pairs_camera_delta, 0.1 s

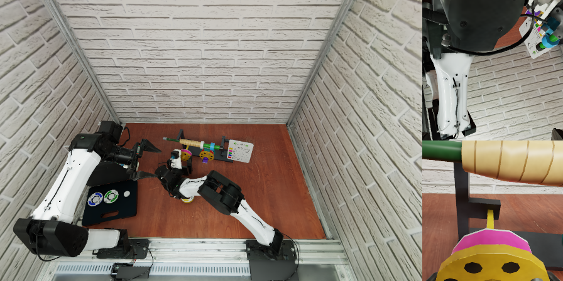R -142 89 933, 23 -66 71, 97 10 -22, 76. L -209 85 671, 82 28 50, 3 -89 45, 93. Camera 881, 0 -63 -78

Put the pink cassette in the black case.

R: position x=-1 y=+10 z=-10 rotation rx=-0.3 ry=+0.2 rz=-0.6 grip=-7 | L: position x=+0 y=+0 z=+0 grip=+1
